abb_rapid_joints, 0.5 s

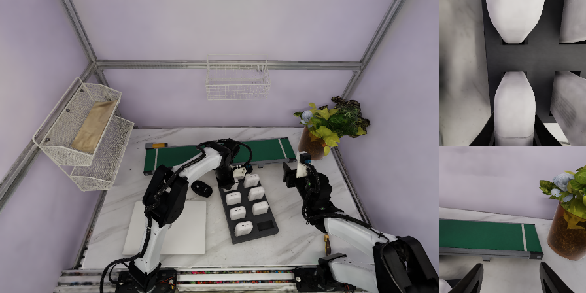R joints 12 69 22 36 6 -2, 370 -236 187, 98 11 -19, 12 -99 7, 61. L joints -37 123 101 -59 8 42, 348 19 68, 3 -20 -98, -98 -19 1, 27. Camera -119 70 887, 64 -2 -77, -2 -100 1
T_ROB_R: MoveAbsJ [12.4,68.7,22.1,36.4,6.4,-2.2], vmax, fine, tool0;
T_ROB_R: g_MoveTo 60.9;
T_ROB_L: MoveAbsJ [-36.8,122.9,100.7,-59.5,8.1,41.6], vmax, fine, tool0;
T_ROB_L: g_MoveTo 27.4;

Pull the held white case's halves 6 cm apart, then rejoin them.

T_ROB_R: MoveAbsJ [6.2,65.2,17.8,45.1,-33.5,-42.2], vmax, fine, tool0;
T_ROB_R: g_MoveTo 60.3;
T_ROB_L: MoveAbsJ [-38.4,110.9,104.3,-60.3,5.3,47.1], vmax, fine, tool0;
T_ROB_L: g_MoveTo 12.3;
